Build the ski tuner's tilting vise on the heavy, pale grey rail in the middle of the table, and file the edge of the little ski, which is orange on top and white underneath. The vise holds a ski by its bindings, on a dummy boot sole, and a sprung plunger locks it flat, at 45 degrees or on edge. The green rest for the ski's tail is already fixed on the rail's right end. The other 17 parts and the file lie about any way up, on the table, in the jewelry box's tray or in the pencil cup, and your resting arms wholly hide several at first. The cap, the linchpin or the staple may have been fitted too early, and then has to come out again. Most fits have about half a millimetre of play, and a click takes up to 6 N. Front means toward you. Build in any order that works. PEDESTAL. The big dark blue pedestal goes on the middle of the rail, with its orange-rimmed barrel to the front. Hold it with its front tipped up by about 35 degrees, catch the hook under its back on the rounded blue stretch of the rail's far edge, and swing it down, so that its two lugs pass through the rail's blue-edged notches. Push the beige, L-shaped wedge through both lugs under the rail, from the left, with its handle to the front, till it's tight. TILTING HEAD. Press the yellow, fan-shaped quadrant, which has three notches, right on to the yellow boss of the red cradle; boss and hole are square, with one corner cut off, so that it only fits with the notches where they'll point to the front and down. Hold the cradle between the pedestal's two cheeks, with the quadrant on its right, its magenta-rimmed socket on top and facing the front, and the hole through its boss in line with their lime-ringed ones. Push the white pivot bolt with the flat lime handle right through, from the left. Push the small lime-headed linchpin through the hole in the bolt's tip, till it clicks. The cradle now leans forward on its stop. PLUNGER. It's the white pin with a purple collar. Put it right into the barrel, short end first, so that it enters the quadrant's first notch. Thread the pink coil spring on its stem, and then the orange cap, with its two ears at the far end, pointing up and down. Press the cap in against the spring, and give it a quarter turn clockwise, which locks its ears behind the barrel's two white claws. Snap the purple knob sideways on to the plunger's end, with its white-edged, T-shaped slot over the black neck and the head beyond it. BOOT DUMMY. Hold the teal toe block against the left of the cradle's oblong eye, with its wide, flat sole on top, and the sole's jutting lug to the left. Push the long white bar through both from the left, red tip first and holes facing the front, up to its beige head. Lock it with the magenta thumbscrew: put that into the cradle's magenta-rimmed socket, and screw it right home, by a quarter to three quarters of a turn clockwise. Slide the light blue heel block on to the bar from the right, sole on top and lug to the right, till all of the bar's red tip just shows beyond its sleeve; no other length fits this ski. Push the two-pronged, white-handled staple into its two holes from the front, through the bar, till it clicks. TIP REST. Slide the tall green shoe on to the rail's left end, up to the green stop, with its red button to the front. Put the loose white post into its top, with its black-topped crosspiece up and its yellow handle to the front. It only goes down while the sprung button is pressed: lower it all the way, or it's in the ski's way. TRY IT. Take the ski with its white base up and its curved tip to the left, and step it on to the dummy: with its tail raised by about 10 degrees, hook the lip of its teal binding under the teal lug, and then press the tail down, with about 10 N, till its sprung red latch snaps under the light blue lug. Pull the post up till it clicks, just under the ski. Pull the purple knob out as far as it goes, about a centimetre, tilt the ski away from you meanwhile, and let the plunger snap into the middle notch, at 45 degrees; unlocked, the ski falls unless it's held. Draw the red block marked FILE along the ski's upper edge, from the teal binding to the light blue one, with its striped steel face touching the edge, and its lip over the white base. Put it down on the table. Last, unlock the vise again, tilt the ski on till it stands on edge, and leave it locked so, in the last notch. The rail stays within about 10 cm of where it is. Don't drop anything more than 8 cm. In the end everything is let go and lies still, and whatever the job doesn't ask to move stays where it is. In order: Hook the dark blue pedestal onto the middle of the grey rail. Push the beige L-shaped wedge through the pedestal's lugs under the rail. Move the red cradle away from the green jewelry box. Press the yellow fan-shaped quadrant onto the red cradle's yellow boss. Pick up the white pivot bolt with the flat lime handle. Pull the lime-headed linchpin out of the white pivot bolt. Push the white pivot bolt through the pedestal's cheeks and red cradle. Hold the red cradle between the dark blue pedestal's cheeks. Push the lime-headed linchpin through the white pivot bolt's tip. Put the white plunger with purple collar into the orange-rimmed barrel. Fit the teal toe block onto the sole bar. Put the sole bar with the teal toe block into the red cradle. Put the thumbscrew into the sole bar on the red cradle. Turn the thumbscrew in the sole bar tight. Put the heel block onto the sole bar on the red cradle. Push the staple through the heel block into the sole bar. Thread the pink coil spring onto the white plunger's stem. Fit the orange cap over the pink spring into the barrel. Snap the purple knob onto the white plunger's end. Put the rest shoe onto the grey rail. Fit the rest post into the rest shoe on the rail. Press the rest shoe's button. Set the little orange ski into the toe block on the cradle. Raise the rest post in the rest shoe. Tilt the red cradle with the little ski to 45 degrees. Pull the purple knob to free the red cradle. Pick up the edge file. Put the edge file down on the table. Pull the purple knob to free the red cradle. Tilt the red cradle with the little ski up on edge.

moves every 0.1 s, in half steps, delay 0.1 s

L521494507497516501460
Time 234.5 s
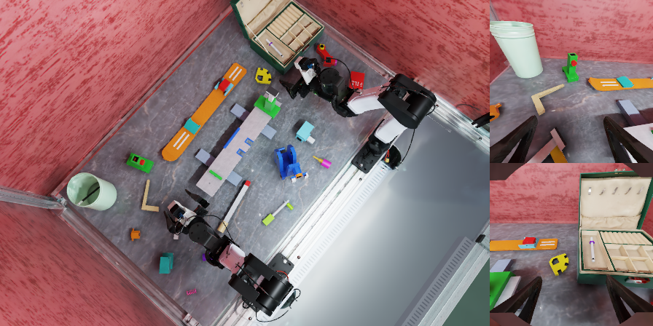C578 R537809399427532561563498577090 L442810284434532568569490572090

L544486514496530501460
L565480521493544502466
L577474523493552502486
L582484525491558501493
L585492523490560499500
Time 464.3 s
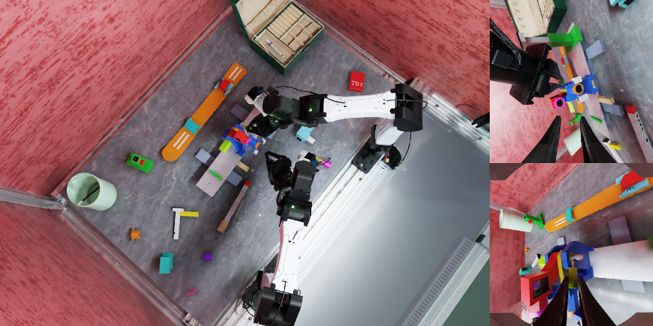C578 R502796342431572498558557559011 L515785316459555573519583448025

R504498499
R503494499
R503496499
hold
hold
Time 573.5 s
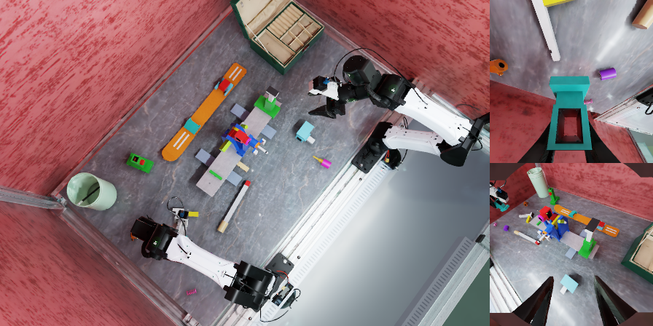C578 R547774355420560495500507600055 L447802244494598481597501477030

R488468473506470527500 L564458542532520493490
R488466471507468530500 L569454547533522494490
R489464469509466532500 L572452551537524495490
R492470472508470528500 L566456544533522496490
R493466468509468530500 L569454546535522495490
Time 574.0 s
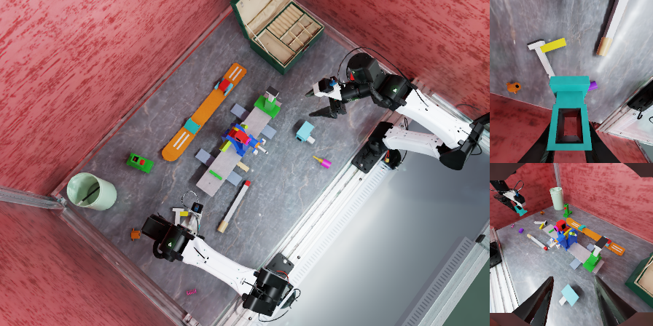C578 R545768351413547484483502599055 L457794252496600501594504466030

R496462467511468531500 L571452548538524493490
R499468470510472528500 L564460544533520494490
R500466468512470529500 L568456549537522495490
R502466467513468532500 L571452552541524496490
R501470471510472526500 L565458546537522497490
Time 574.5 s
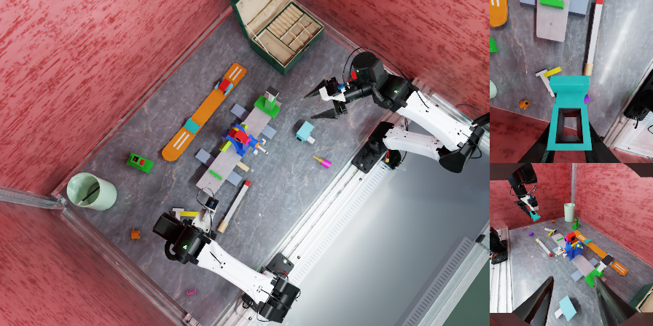C578 R545762347410533473469491595055 L466787261500598520589509456030

R504470470512470527500 L569456547539522496490
R505466466514468530500 L571454552542524495490
R505474470513474525500 L563460546535520495490
R508476469514472528500 L566456551539522496490
R510472468515470530500 L569454554544524495490
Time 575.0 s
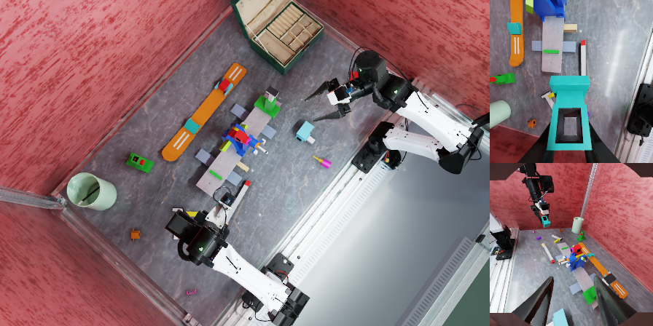C578 R545756343410522462457478588055 L476781269506593537584515448030

R509478471513474525500 L561460547539520496490
R512476468514472528500 L563454552543520497490
R514476464517470531500 L563450558547522498490
R512480468515474526500 L555456551542520499490
R515480467517474526500 L556450554545520498490
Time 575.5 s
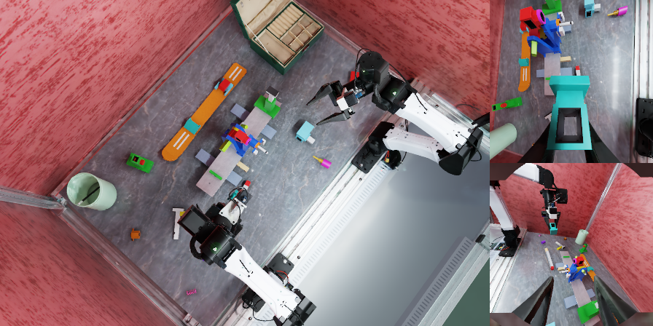C578 R546752338414511450450463578055 L488776277516584553577523440030

R515480465518472529500 L561448560547520496490
R514486471515476524500 L555454551543518497490
R515486467517474525500 L556448554547518496490
R516484463521472528500 L559444557549520497490
R515492467516476522500 L551448550543518497490
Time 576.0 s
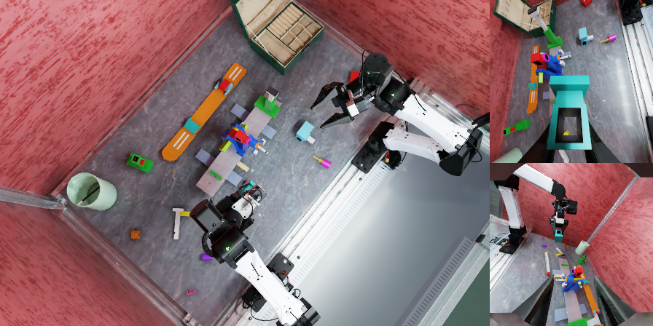C578 R548747334420504440448446566055 L497771285524572565571533437030

R513494466517474525500 L556444554547520496490
R512492464521474528500 L557440558552520496490
R508496469516478522500 L550448548545518498490
R502496467516478522500 L555438551549520497490
R497498463518476523500 L557432556554522496490
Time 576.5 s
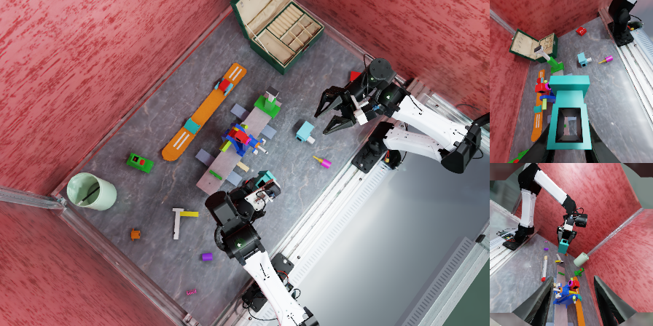C578 R550746328429499430450430551055 L507767294534558574565542437030

R495502469513480517500 L550440546547518498490
R497504482509488511500 L554434547551520498490
R500504494504494506500 L557428550556522497490
R501506496 L552434540551520500490
R499508496 L555428543553520498490
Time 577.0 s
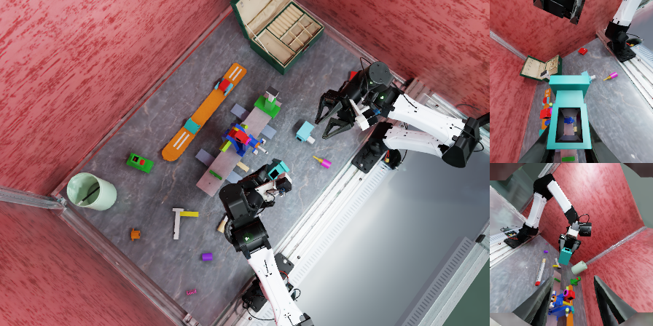C578 R550744325435498424453422542055 L518765303546542578559552438030

R499510497 L558422548558522498490
R499510497 L550432539551520498490
R499508497 L548432539549520497490
R501504498 L545434538549518497490
R500502500 L548436534549518497490
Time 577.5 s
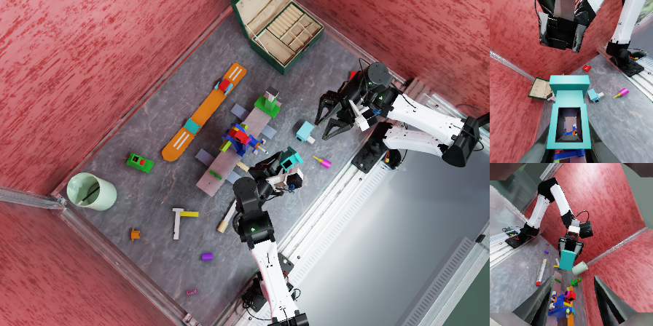C578 R549745324436499423452423542055 L526759312555525580554562444030

L538442521540514498490
L529442514538512500490
L529440509538510500490
L531448508534512498490
L527456507530510499490
